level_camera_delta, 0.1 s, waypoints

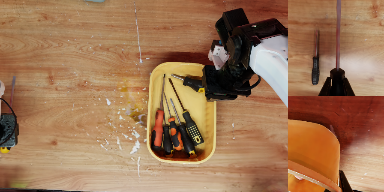R 175 715 128, -20 94 -27, 98 20 -5, 4. L -316 690 56, -3 97 23, 100 3 2, 19. Camera 763, 1 98 18, 100 -1 0

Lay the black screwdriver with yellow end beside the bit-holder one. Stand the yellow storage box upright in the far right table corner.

R500500500500500501496 L491518508503507499481
